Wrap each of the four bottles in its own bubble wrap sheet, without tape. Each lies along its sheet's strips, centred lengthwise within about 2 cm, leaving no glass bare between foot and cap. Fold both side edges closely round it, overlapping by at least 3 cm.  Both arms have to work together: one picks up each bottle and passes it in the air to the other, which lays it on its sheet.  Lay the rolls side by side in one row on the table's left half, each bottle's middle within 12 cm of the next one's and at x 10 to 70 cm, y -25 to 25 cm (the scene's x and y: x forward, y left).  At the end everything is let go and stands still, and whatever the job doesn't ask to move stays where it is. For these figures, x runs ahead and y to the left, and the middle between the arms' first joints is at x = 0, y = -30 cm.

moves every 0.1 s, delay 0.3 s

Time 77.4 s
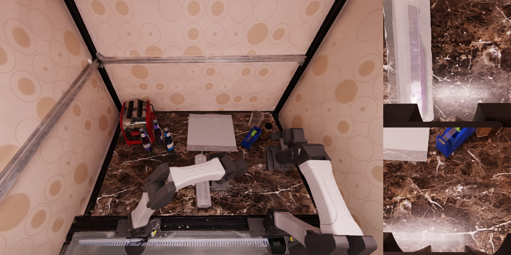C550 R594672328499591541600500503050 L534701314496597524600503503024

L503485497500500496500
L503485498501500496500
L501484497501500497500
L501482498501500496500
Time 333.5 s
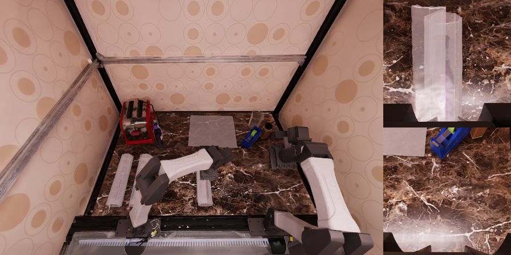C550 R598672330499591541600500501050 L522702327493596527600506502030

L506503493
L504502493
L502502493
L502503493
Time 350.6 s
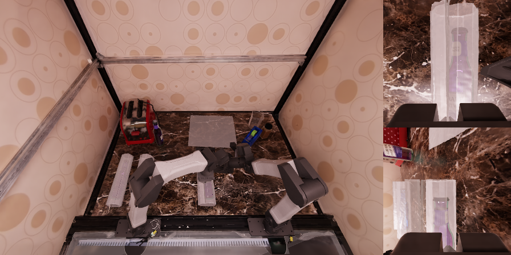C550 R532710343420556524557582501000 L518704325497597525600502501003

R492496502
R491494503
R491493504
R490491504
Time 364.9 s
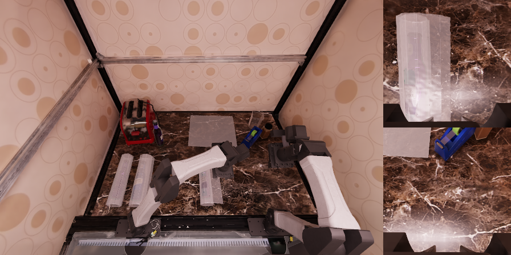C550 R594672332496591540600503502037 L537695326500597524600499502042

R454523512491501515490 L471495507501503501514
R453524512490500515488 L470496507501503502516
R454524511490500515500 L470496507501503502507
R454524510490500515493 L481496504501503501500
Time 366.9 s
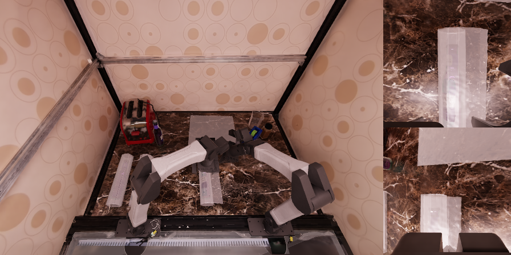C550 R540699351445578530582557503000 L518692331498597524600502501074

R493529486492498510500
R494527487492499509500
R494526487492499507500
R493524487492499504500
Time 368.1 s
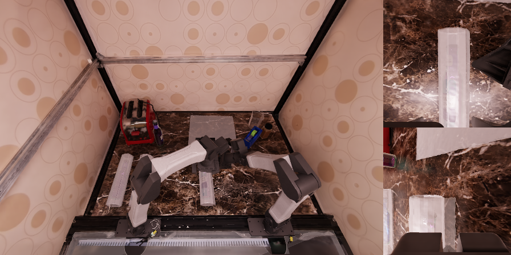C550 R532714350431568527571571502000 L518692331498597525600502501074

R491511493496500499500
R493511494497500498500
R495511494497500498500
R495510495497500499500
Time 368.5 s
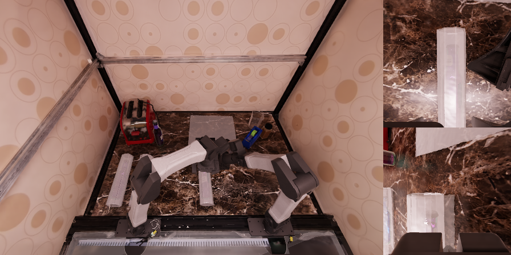C550 R530715349431568526570571501000 L518692331498597525600502501074

R496510495497500499500
R502508495497500499500
R509505495497500499500
R516501495497500498500
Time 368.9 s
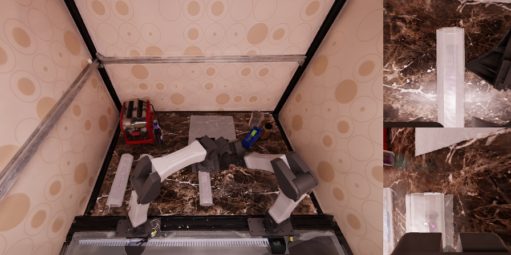C550 R529715349432568526571571500000 L518692331498597525600502501074

R521496495498499497500
R523485498501498495500
R519475501504497495500
R514471508507497495500
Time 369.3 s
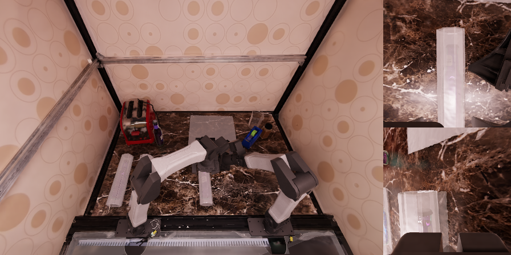C550 R532717347434571523573569496000 L518692331498597525600502501074

R512472513509497496500
R512478512508498495500
R511483509507499495500
R509485509507499496500
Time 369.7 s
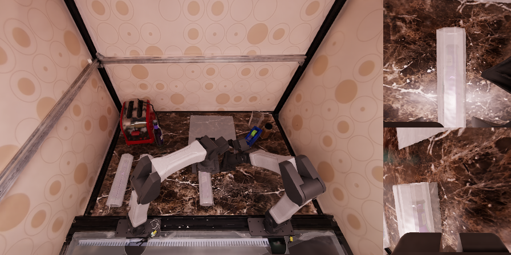C550 R538712345438576519577564494000 L518692331498597525600502501074

R508485509507499496500
R508485509506499497500
R508485509506500497500
R508485509506500497500
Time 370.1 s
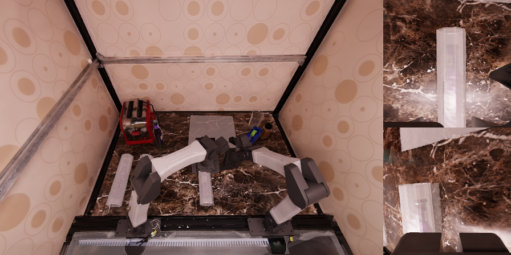C550 R541709345442579519580560496000 L518692331498597525600502501074

R506487508506500498500
R504489508506500499500
R503491507505500499500
R503492507504500499500
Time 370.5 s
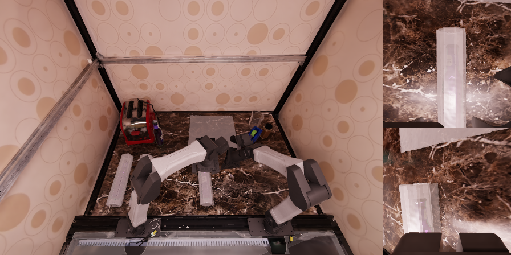C550 R543707345444581520582557497000 L518692331498597525600502501074

R502492507504499500500
R502492507504499500500
R501493506504499500500
R501495503
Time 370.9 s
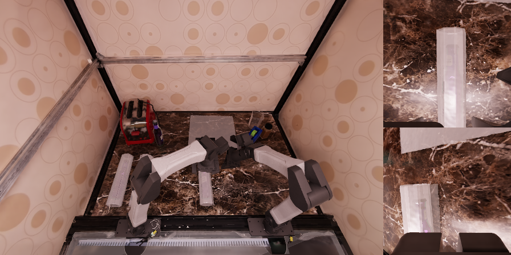C550 R543706346445581521582557497000 L518692331498597525600502501074

R500498501
hold
hold
hold
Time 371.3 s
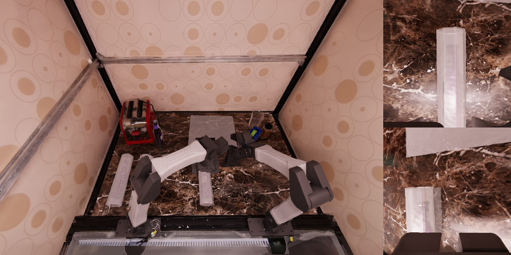C550 R544704347445580523582557500000 L518692331498597525600502501074

R510490500500501492500
R520480500500501484500
R526471506503500479500
R527469511507499477500
R529474512508499477514 L502510500
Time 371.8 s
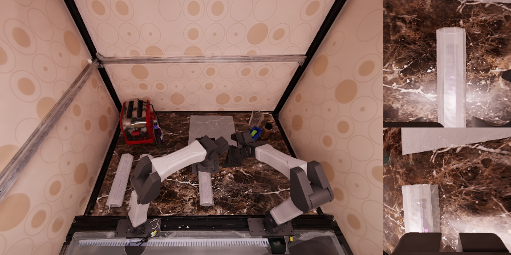C550 R546703345449584520585552497000 L518692331498597525600502501074

R530478511509500477509 L503520500
R529480514511500480520 L502529499
R527481516514501482508 L495537495497500504500
R527481516514501484521 L493535494497500505500
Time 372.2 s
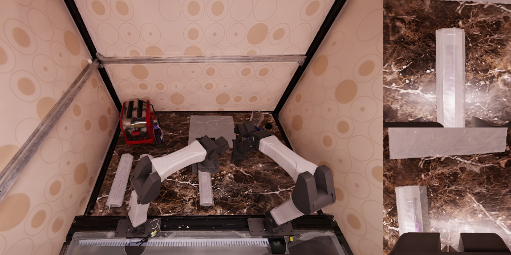C550 R555692347469592523595532498007 L519693332500597526600500501074

R526483513513501485512 L494531494497500504500
R520487510509501488507 L494527493497500505500
R517490509508501490513 L493526493496500505500
R515492508506501492514 L494525493496500505500
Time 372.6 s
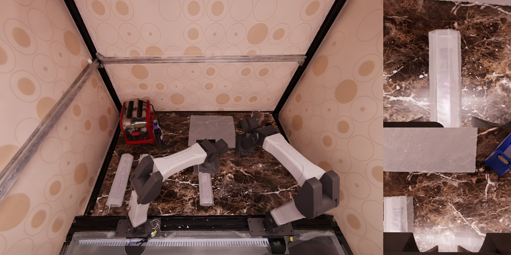C550 R563685352485592535599516500033 L521698333502596527600498501074

R513492507506500493506 L493526493496500505500
R510492507506500494500 L493526493496500505500
R509492507505501495500 L493525493496500505500
R507494506504501496500 L493524493496500505500
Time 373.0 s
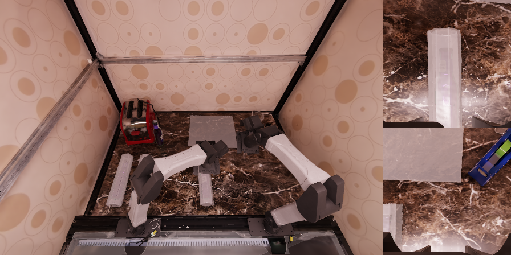C550 R568681354495590543600506501051 L521700333502596528600497501074

R504496505503500498500 L493526493496500505500
R502498503 L493528493496500506500
R501499503 L492530492496500506500
R500499503 L493528492496500506500
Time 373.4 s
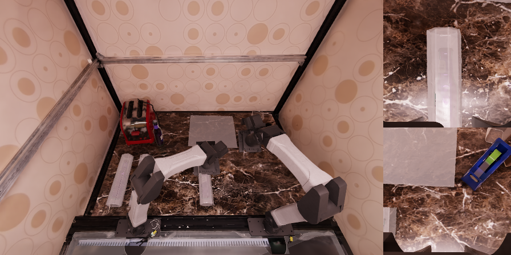C550 R571679356499589547600501500050 L521701333503596528600497501074

R499499503 L492526492496500506500
R499499502 L492523492496500506500
L492522492496500505500
L492522492496500505500
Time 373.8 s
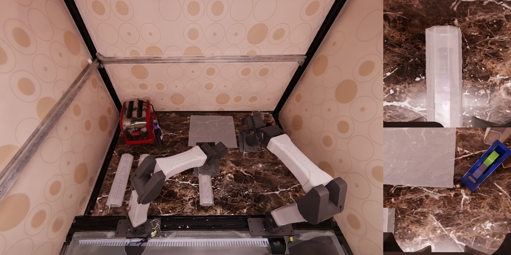C550 R571679356500588547600500501050 L521703333502596528600497501074

L492522492496500506500
L494517494497500505500
L497511496498500503500
L499504497
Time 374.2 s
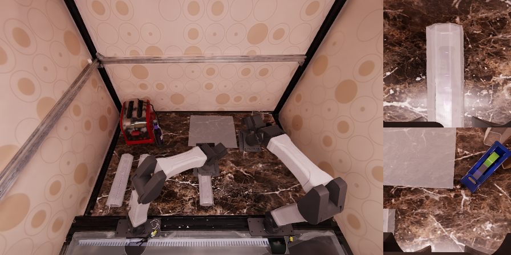C550 R571679356500588548600500501050 L520706332501596527600499501074

hold
hold
hold
hold
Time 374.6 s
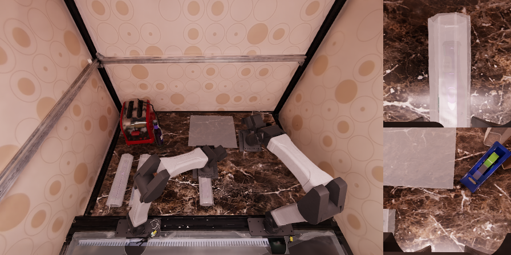C550 R571679356499588548600500501050 L519709331498597525600502501074

hold
L501504500
L502508500
L502511500
L501512500
L500510500
L500508500
L500508500
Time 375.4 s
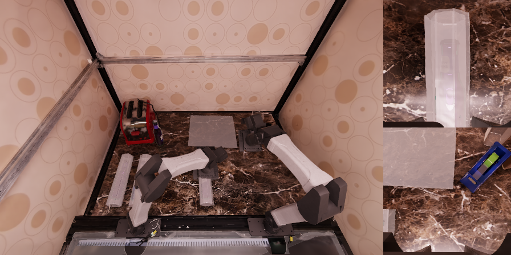C550 R571679356499588548600500501050 L520711331498597525600502501074

L500508500
L500509500
L499509500
L499506500
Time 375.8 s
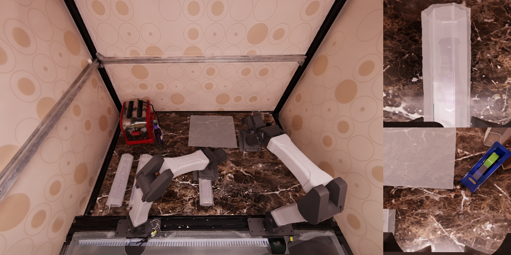C550 R571679356499588548600500501050 L520714331498597525600502501074

L499503500
hold
hold
hold
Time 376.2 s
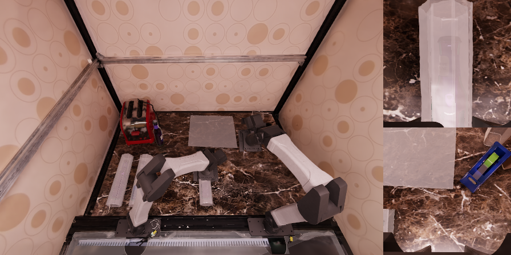C550 R571679356499588548600500501050 L520717331498597524600502501074

L500500500500500500463
L501500500500500500463
L501500500500500500460
L502501500500500499460
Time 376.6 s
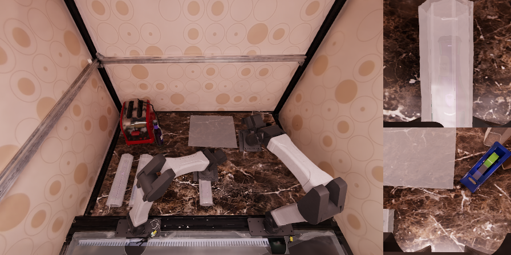C550 R571679356499588548600500501050 L520717331498597524600502501066

L502501500500500499460
L502501500500500500460
L500496500
L498491500
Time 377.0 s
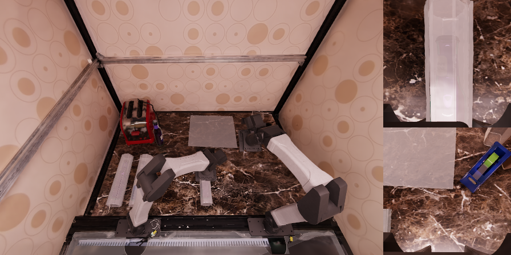C550 R571679356499588548600500501050 L520717331497597525600502501053

L496486500
L495481500
L497481502
L499482503
L502482503501500496490
L503482504501500496490
L503482503501500496490
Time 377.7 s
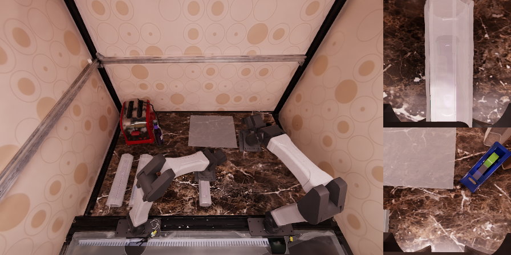C550 R571679356499588548600500501050 L518716330495597524600505501052

L503482503501500496490
L505482503501500495490
L507483504502500494490
L508484504502500494490
L508487505502500495490
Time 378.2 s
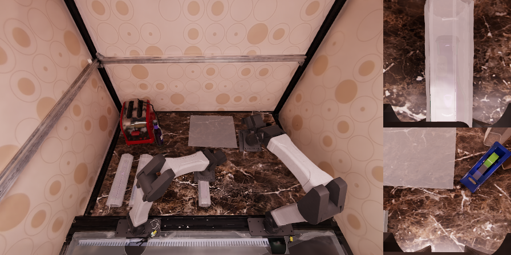C550 R571679356499588548600500501050 L517716330493597523600507501052

L506490506502500497490
L503495505
L500498503
hold
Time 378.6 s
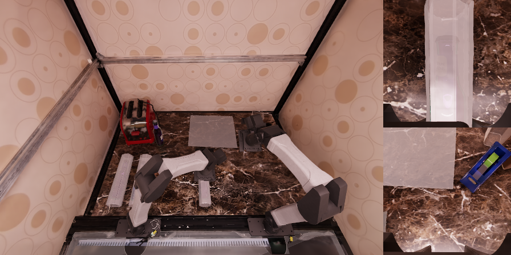C550 R571679356499588548600500501050 L518713329496597523600503501052

hold
hold
L485500500
L470500500
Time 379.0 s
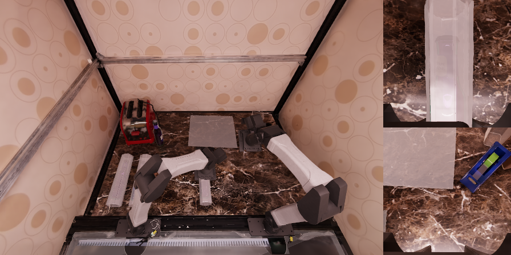C550 R571679356499588548600500501050 L519712330497597524600502501052

L461502498
L453507494499501503490
L452512492498502503490
L455513490497502504490
L454512491497502504490
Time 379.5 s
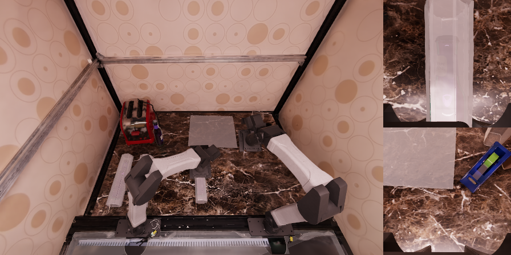C550 R571679356499588548600500501050 L512709332500596526600499503052

L455512492497503503490
L456512491497503503490
R489506508502501500500 L457513490496503503490
R477512515503502500500 L459514490496503503490
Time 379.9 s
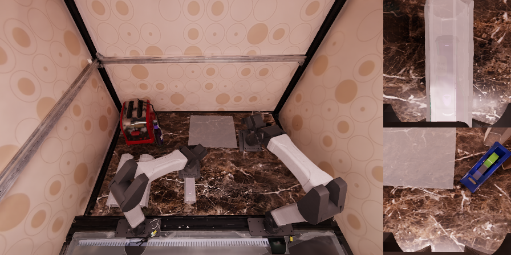C550 R571679356499588548600500501050 L498709332500596527600499503052

R469519519502503499500 L458514490496503503490
R478520512499504498500 L470514489496503503490
R479519513500505498500 L469514489496503503490
R476517518503506499500 L466514489496503503490
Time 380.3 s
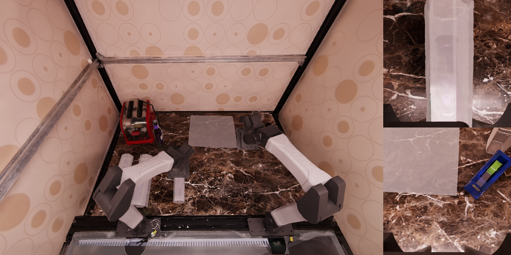C550 R567679360498585552600501501050 L485708332500596528600499503052

R468520522503505499500 L458515489495503503490
R478519513501504499500 L469515490495503503490
R479519512501505499500 L472516489495504503490
R476519516502505499500 L472516488495504502490
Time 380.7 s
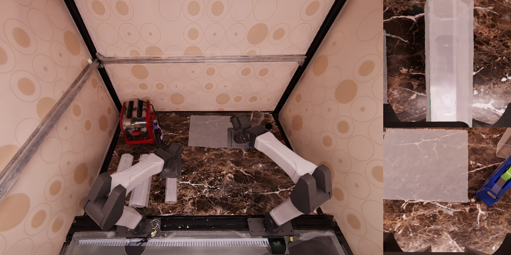C550 R558684366500584555600501499050 L475708331501596528600499503052

R470524519502504498500 L467517487494503502490
R468528518501503498500 L469518488495503503490
R469528517502503498500 L475520488495503502490
R471526517502503499500 L481521488494504501490
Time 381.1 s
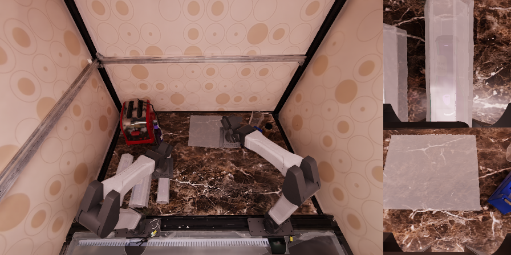C550 R549688372501581558600501497050 L465708331500596528600499503052

R474523514502503499500 L485520488494503501490
R479521511501503498500 L489520488494503501490
R483519509501503498500 L493519488494503501490
R486517508 L494518488494502501490
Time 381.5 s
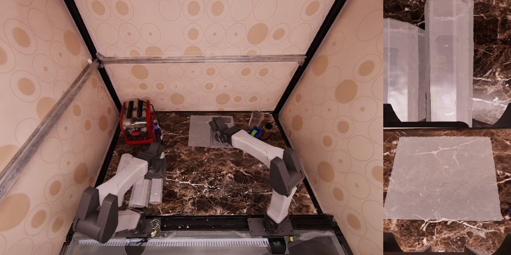C550 R539695378502579561600501497050 L457709331499596529600500503052

R488516506 L495518488494501501490
R490515504 L495518488494501501490
R490515503 L495518487494501501490
R491514503500501499500 L495518487494501501490
